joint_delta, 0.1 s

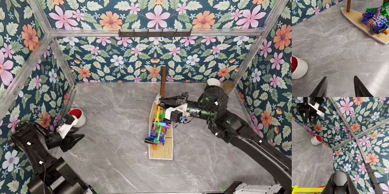R joints 36 73 70 -5 -33 -62, 279 5 387, 35 93 -13, 54 -9 83, 18. L joints 48 79 65 -78 56 93, 248 368 208, 58 -58 -58, -71 -70 -1, 45. Camera -107 72 900, 63 -1 -78, -1 -100 0

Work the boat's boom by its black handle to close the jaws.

R491478477487485475487 L500500500500500500501
